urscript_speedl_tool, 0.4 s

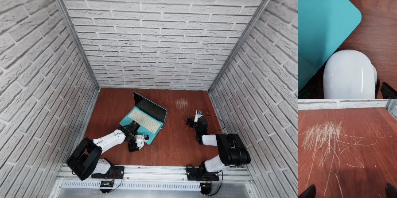R 394 854 477, 14 46 88, 99 -3 -14, 92. L -67 897 284, 29 96 4, 14 0 -99, 90. Camera 918, 2 79 62, 100 -3 0

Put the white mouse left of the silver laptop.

speedl(in_tool([0.000, 0.000, 0.000, 0.00, 0.00, 0.00]), a=5) # right
rq_move(0) # right
speedl(in_tool([0.000, 0.000, 0.000, 0.00, 0.00, 0.00]), a=5) # left
rq_move(55) # left
